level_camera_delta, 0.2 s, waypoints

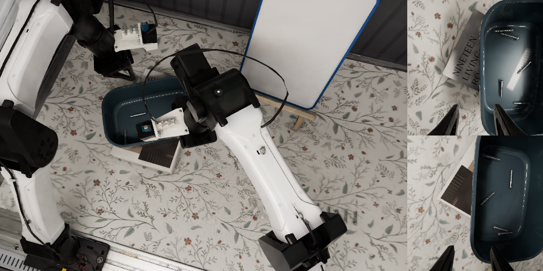R -42 590 212, -35 93 9, -27 -19 95, 42. L -179 587 369, 34 94 -2, 19 -8 -98, 41. Camera 750, 0 95 32, 100 0 0

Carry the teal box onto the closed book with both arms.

R504502500499499499501 L502503494495498500501
